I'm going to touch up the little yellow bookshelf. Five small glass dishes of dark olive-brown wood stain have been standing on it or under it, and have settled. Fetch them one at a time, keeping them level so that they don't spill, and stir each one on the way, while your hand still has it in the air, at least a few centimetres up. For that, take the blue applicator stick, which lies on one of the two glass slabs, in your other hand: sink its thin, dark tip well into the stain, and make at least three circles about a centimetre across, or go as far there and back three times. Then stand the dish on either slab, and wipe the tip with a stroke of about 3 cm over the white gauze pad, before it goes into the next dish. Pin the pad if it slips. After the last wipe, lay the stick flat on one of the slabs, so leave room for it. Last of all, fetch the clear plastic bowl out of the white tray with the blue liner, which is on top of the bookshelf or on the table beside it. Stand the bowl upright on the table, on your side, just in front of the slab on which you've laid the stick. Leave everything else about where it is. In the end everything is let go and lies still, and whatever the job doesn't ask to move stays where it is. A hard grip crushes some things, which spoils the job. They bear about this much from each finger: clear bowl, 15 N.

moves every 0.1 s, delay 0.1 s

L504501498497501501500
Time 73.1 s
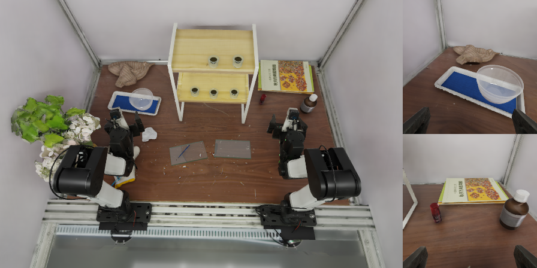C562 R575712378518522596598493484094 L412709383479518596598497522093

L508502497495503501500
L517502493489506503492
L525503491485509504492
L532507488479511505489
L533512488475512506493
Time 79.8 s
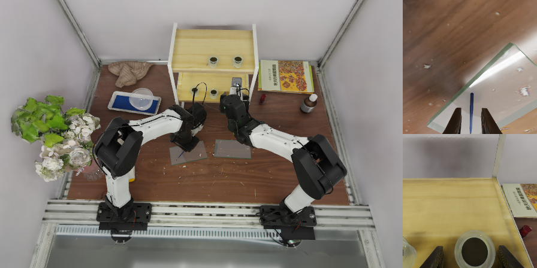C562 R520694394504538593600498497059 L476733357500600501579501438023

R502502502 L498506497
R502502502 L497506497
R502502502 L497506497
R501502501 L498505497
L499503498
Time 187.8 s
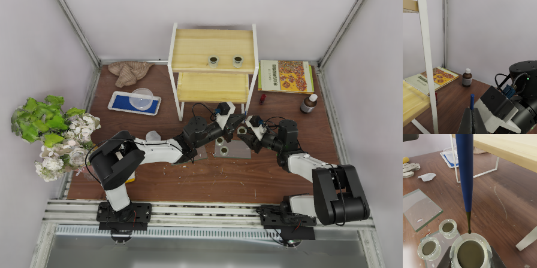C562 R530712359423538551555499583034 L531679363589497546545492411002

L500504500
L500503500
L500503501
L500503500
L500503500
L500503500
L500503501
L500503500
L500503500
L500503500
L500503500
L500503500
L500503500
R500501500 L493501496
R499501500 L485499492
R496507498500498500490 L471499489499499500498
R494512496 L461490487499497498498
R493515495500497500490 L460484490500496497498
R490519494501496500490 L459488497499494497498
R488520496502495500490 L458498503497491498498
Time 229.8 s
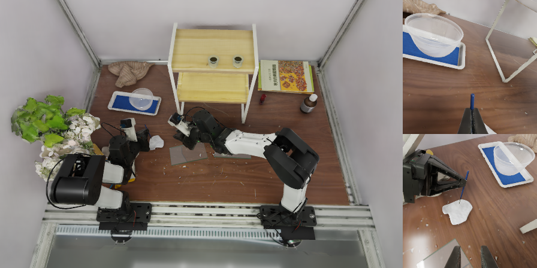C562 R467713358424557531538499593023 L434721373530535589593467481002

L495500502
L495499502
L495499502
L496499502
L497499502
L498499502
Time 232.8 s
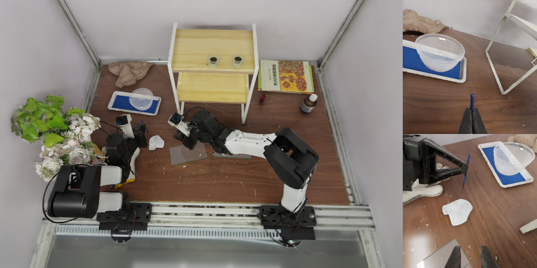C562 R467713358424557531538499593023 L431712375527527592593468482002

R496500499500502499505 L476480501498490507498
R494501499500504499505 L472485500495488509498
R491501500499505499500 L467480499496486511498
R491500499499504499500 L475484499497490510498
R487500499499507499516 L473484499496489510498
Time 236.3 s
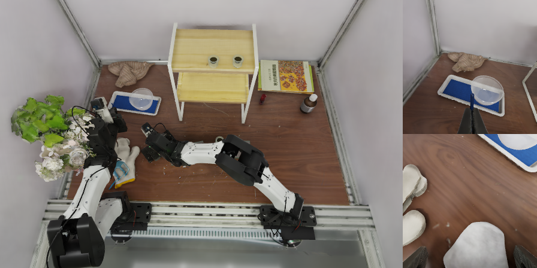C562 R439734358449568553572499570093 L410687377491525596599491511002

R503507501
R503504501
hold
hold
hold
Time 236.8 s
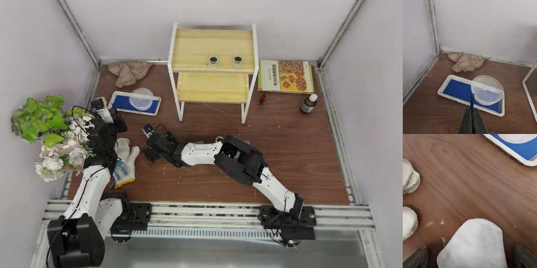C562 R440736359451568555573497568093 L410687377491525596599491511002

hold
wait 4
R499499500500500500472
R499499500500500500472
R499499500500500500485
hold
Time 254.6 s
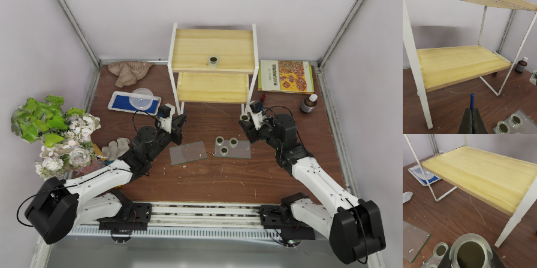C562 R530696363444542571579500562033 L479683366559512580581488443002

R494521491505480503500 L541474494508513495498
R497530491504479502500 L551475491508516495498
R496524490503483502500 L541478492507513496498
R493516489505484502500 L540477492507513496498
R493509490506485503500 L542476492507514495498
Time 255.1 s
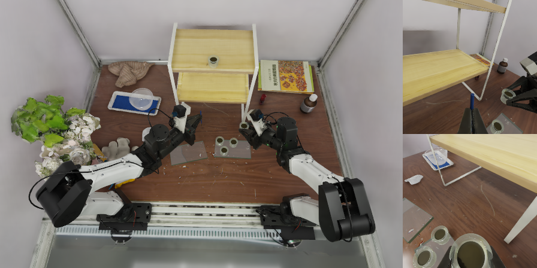C562 R531708362432542560567502574033 L492681365569508571572487432002

R497513492505486502500 L551476490508516495498
R498513490503489502500 L541480490507514496498
R497508489502492501500 L541481490507514496498
R496502490502493501500 L543480490507514496498
R497502492501495501500 L551480490507516496498
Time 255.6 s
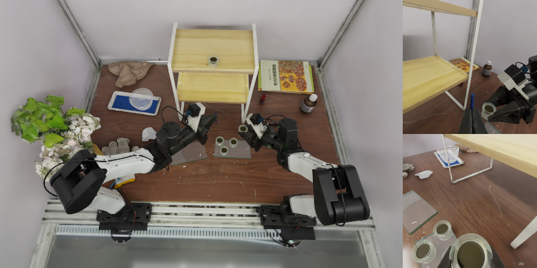C562 R531712361426539554558499581033 L507678363579504561561488422002

R498503493500496501500 L553487493506515497498
R498504493499497501500 L548492496506513497498
R499504493499497501500 L540495497505510497498
R499504493 L531500498505507497498
R499504493 L525500499504505497498
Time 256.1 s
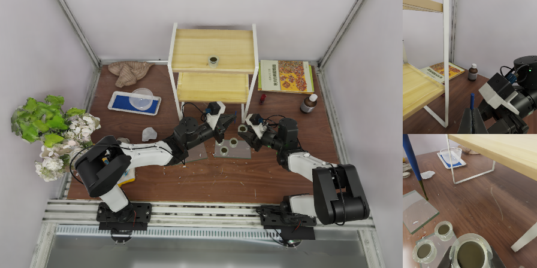C562 R531712361424538553557498582033 L523680363587501550550489414002

R499504494 L521500500504504497498
R499504495 L519499500504504497498
R500502497 L515494498504503497498
L513494497504503497498
L511494496504503498498
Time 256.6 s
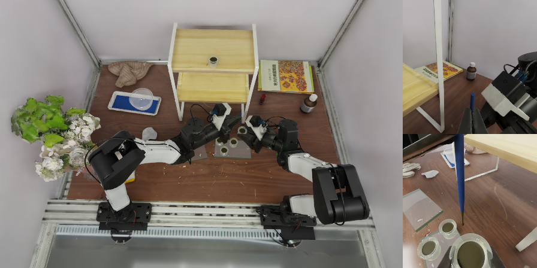C562 R530712359423538551555499584033 L528684365587500549549490413002

L511497496504503498498
L511500496503503498498
L511500496503503498498
L510500496503503499498
L509498495503503499498
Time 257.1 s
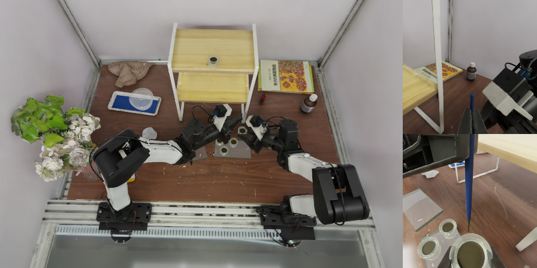C562 R530712359423538551555499584033 L528686365587499549548490413002

L508497495503503499498
L508496494502503499498
L508497494502503499498
L508498494502503499498
L508498495502503499498
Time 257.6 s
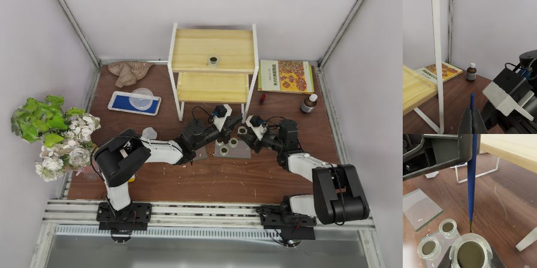C562 R530712359423538551555499584033 L529686365587498549548491413002

L507498496
L505497498
L503495499
L502496500
L501499500
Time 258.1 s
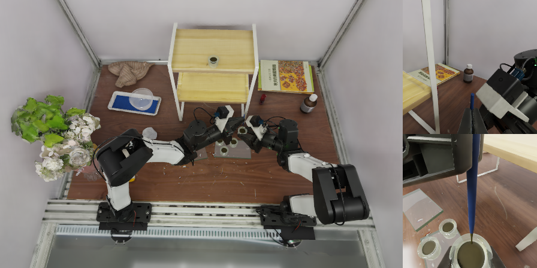C562 R530712359423538551555499584033 L530685364589497546546492412002

hold
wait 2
L500504500
L500507499
L501512498
L501514498
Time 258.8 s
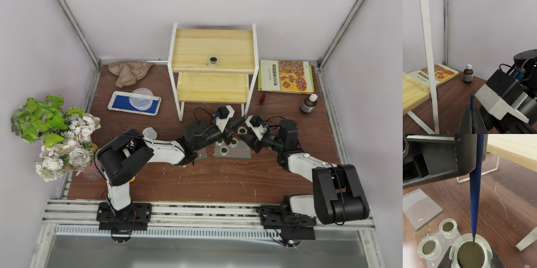C562 R530713359423538551555499584033 L531686364589496546546492411002

L500514498
L498513499
L496513499
L496514499
L496515499
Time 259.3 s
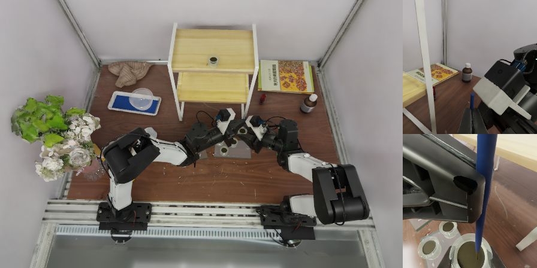C562 R530713359423538551555499584033 L532689363589495545545492411002

L496515499
L495515498
L495513498
L495511498
L495509499
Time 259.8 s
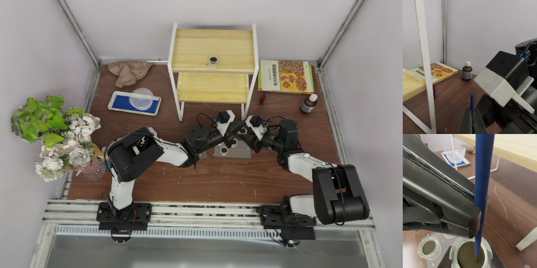C562 R530712359423538551555499584033 L532692363589495545545492411002

L495508499
L495509499
L496509499498499502498
L496508499
L498504500
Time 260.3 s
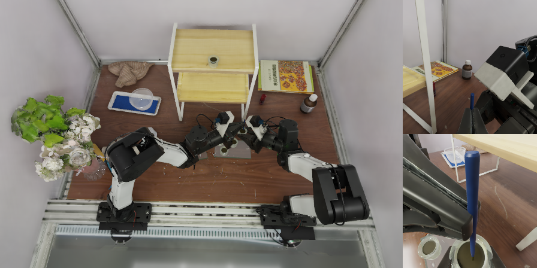C562 R530712359423538551555499584033 L532693363589496545545492411002

L498502500
L499500501
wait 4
L499499502
L499499502
L498499503
L499499502
L499499502
L500499501501500501498
L500499501502500501498
L500498501507500504498
L500498501512499506498
L500498501509500504498
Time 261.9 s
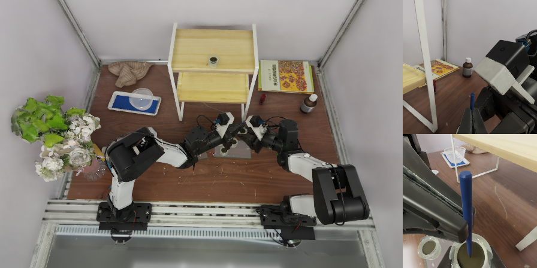C562 R530712359423538551555499584033 L531694363589497545545496411002

L500497501503500501498
L500497501493500496498
L500497501485501491498
L500497501484501491498
L500497501486501492498
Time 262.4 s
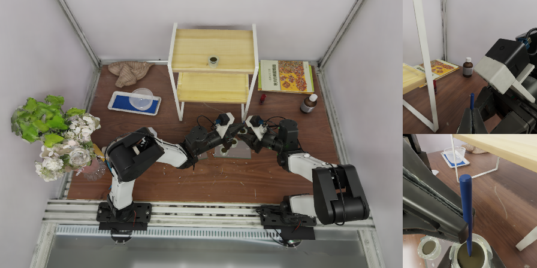C562 R530712359423538551555499584033 L531694363589497545545492411002

L500497501497500498498
L500497501506500503498
L500497501514499507498
L500496501519499509498
L500496501513499506498
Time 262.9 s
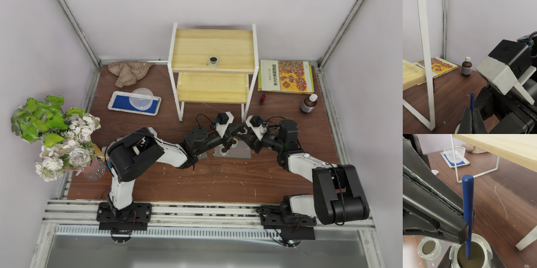C562 R530713359423538551555499584033 L531695363589498545545491411002

L500496501506500502498
L500496501494500496498
L500496501486501491498
L500496501484501491498
L500496501486501492498
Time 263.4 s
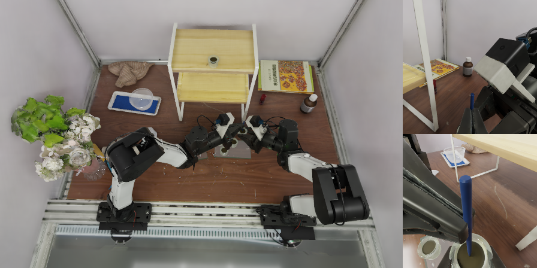C562 R530713359423538551555499584033 L531694363589498545545492411002

L500496501497500497498
L500496501507500502498
L500496501514499506498
L500496501519499509498
L500496501513499506498
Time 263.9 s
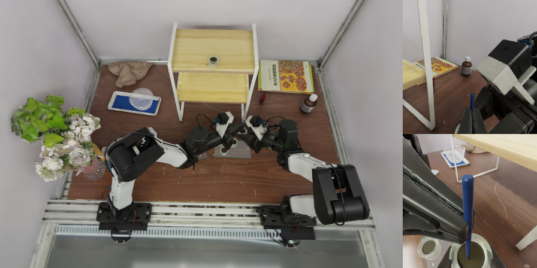C562 R530713359423538551555499584033 L531695363589498545545493411002

L500496501506500502498
L500496501494500496498
L500496501486501491498
L500496501485501491498
L500496501486501492498
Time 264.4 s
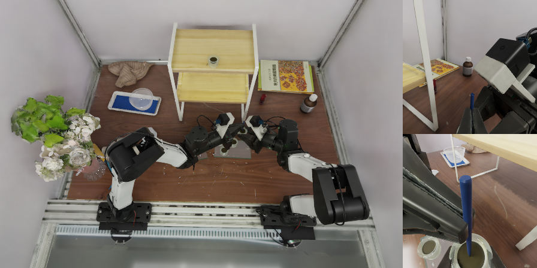C562 R530713359423538551555499584033 L531695363589498545545491411002

L500496501497500497498
L500496501507500502498
L500496501514499506498
L500496501519499509498
L500496501513499506498
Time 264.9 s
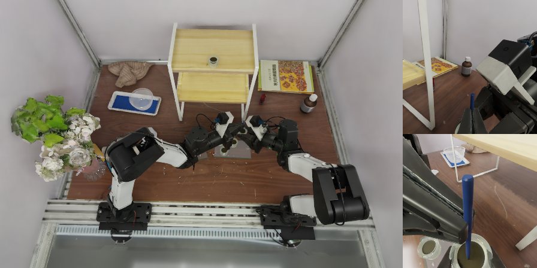C562 R530713359423538551555499584033 L531695363589498545545491411002

L500496501506500502498
L500496501495500496498
L500496501486501491498
L500496501485501491498
L500496501486501492498
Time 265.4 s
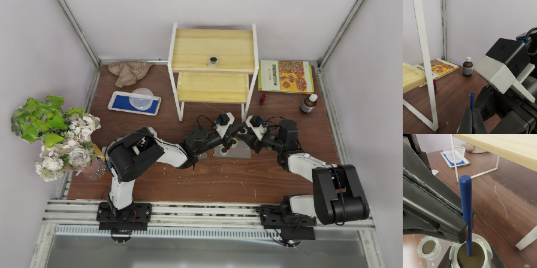C562 R530713359423538551555499584033 L531695363589498545545491411002

L500496501497500497498
L500496501507500502498
L500496501514499506498
L500496501519499509498
L500496501513499506498
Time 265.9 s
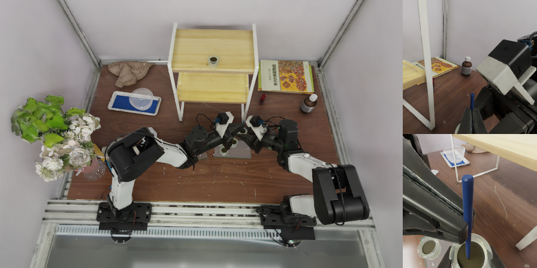C562 R530713359423538551555499584033 L531695363589498545545491411002

L500496501506500502498
L500488501498500498498
L500479501494500495498
L500464501494500496498
L500449501496500496498
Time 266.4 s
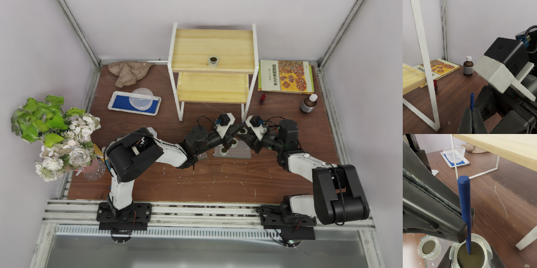C562 R530713359423538551555499584033 L531694363589499545545495411002

L501450502499500496498
L501460502500500496498
L501482502
L501495502
L501493501
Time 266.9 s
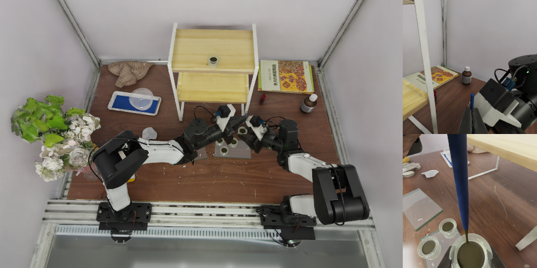C562 R530713359423538551555499584033 L531682363589497545545493411002

L501489501
L501488501
L500487501
L499490500
L499493500
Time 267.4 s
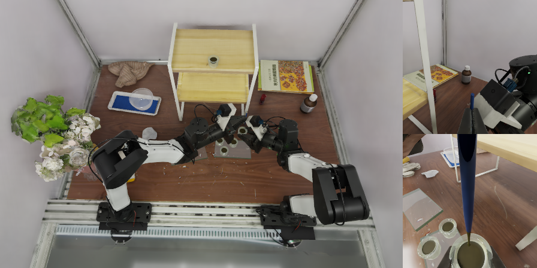C562 R530713359423538551555499584033 L532681363589498545545491411002

L499497500
L500499501
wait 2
L493499497
R500501500 L485497493
R499503495 L471498489499498501498
R499506491500499500500 L460502488498497501498
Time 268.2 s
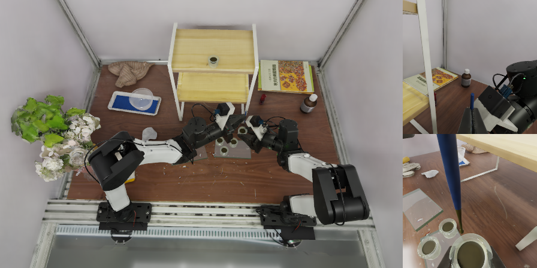C562 R530712359423538551555499584033 L529678362589495546545492411002

R499508488 L461507490497496502498
R499511484499498500500 L461515497494494503498
R498512481500497500500 L460522503492492503498
R498514478500496500500 L456527507490489504498
R497515478500496500500 L454530510489487504498
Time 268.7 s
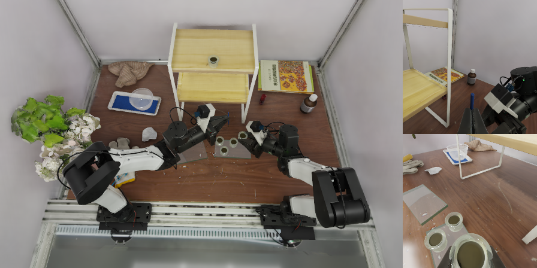C562 R531716353422538550554500584033 L512676360585496553552488415002

R496514480501496500500 L455529510489487503498
R495513481501496500500 L455530512489486503498
R495509486501496500500 L467528509491490503498
R495512490501497500500 L467528508490490503498
R495515493 L464529508490489503498
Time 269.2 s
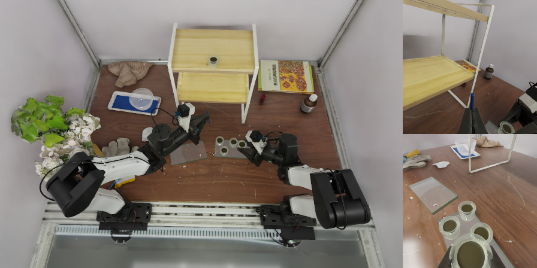C562 R530720348421538548552499586033 L497680364577500564563482425002

R495520493 L457530510489487504498
R496515495 L466526507491490503498
R496512499 L467528507490490503498
R496512500 L464531507489490504498
R496517500 L457534509487488504498
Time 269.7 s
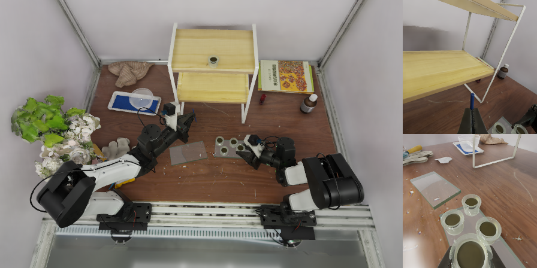C562 R529725347420537546550499587033 L484684368567505574573477436002

R497513500 L466529506490490503498
R498509501 L468530504489491503498
R499508501 L466534505488490503498
R499513500 L457535507487488503498
R500513499 L468530503489491503498
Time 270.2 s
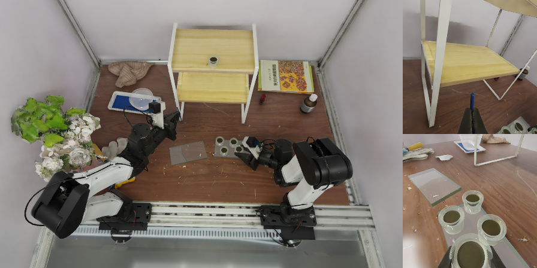C562 R528730347419537546549498587033 L467689374553513584583472452002

R500509499 L469531502489492503498
R500507499 L467532503489491503498
R500509498 L458534506487489503498
R500511498497501499500 L470531502489493502498
R500509498497501499500 L472531500489494501498
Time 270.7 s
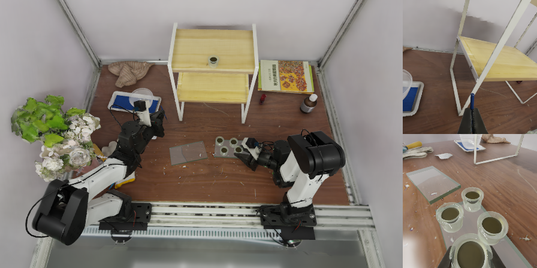C562 R528731347419536546549497587033 L452694378538521590590470469002

R500508498497501499500 L471532500489494501498
R500507498497501499500 L465534502488492501498
R500508497496501499500 L465539502488493501498
R500508497496501499500 L468545501489495501498
R500507497497501499500 L481542498490499501498
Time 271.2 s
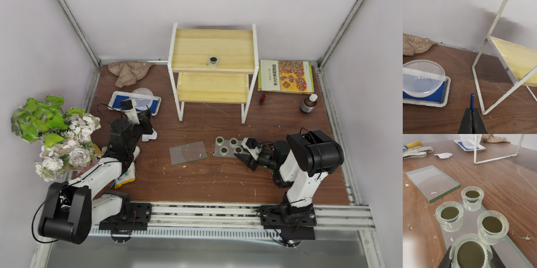C562 R528732347419536546548497587033 L439699381528527592593468482002

R501506498497501499500 L490539496494502500498
R501503499 L496532496498504500498
R501502500 L498525497499504501498
R501502499 L500525496500503501498
L503519497502504501498
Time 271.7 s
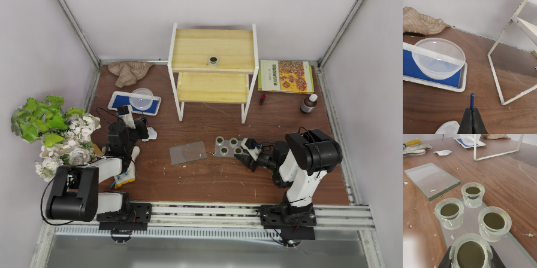C562 R528733347419537546549498587033 L433711382525534590593466487002

L502520496501503501498
L502520495
L502515496501502502498
L502516495
L502516494
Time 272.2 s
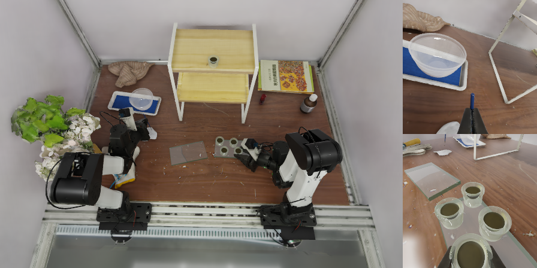C562 R528733347420537546549499587033 L433716382526533591593466486002

L502516494
L502517494
L502516493
L502516493
L502514493
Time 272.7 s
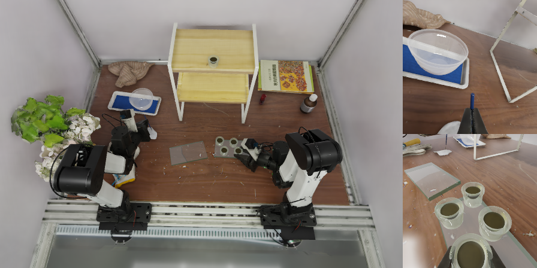C562 R528733347420537546549499587033 L433718382526532591593466485002

L502514493
L502513492498502501498
L502512492498502502498
L502512492498502502498
L502513491497502502498
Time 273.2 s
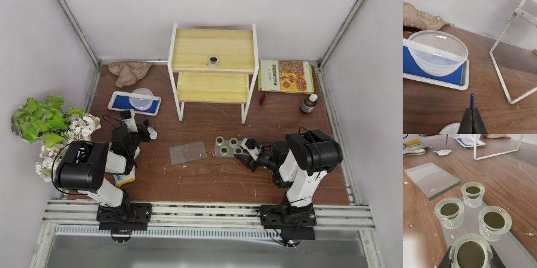C562 R528733347420537546549499587033 L433719382526531591593466485002

L502512493497502501498
L502506496
L501504498
L501504498
L500503498
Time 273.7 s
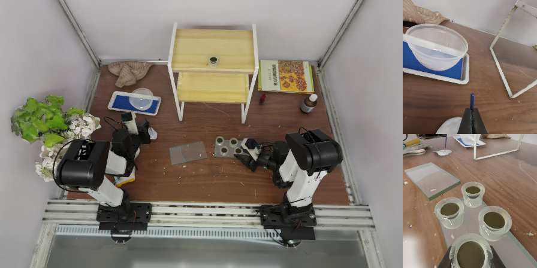C562 R528733347420538546549499587033 L433721381527532591593467484002

L500503498
L500503498
L499503499
L499503499
L499503499
L499502499
L499503499
L499503499
L499502499
L499502499
L499502500
L499502500
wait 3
R500501499500500500514
R500500500500500500514
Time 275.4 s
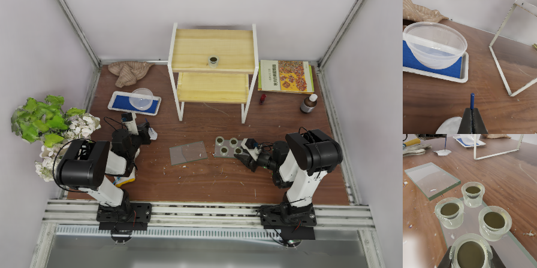C562 R528733346420538546549499587035 L434721381528533590593467483002

R499499501501500500510
R500497505
R500497505
R500497505
R500497505
R500497505
R500496505
R501496504
R503491501
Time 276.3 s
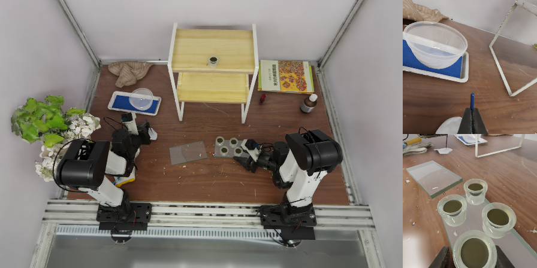C562 R528734346419539545549500587046 L433721381528533590593467483002

R506485499 L499500500
R507472497 L495500500500499500498
R509463494 L491500501500497500498
R504461492498500500500 L488500501500496500498
R500464492494501500500 L484500502500495501498
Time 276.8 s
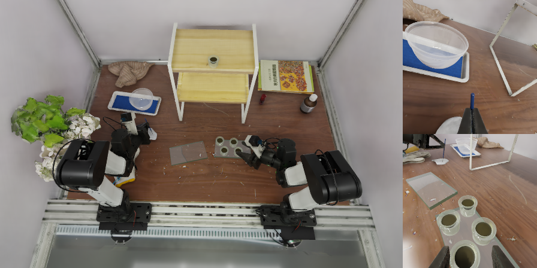C562 R530722347421534550551493586046 L433721381528533590593466484002

R498475493490502500500 L484500502500494501498
R496478498488507499500 L484500502500494501498
R493476502489511500500 L484500502500494501498
R491469507492514500500 L482500502500493501498
R493464513494518500505 L483500501500494501498
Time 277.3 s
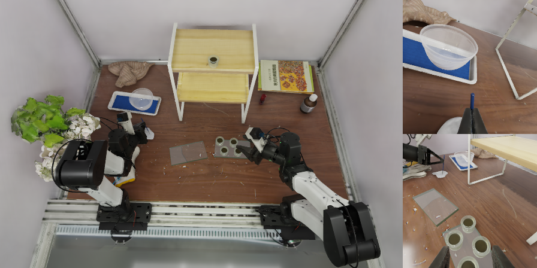C562 R528707347423536553555495583046 L429721381524533591593466488002

R494462517495521500505 L485499501500494502498
R495460519496523500500 L486499501500495502498
R500471515497518501500 L489499501500496502498
R502469516499519501500 L491499501501496502498
R501465517499520501500 L493499501501497502498
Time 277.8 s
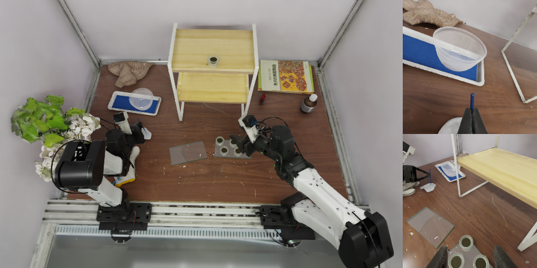C562 R522694351434539564569498572051 L425722381521534592593466491002

R494454518501521502500 L493499501501497502498
R497461515502517502500 L493499501501497502498
R501464516501518502500 L493499501501497502498
R501465516500520501500 L493499501501497502498
R495455517501520502500 L494499501501497502498
